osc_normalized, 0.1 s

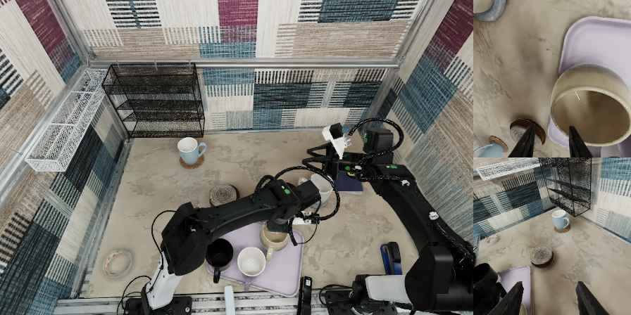R 348 -166 294, 42 87 -26, 86 -47 -19, 54. L 231 -70 127, 30 -4 -95, -94 14 -30, 34. Camera -120 60 883, 63 -1 -78, -3 -100 -1

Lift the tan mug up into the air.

[-0.011, 0.002, 0.006, 0.002, -0.005, 0.007, -0.18, 0.013, -0.011, -0.040, -0.003, -0.001, -0.013, 0.26]
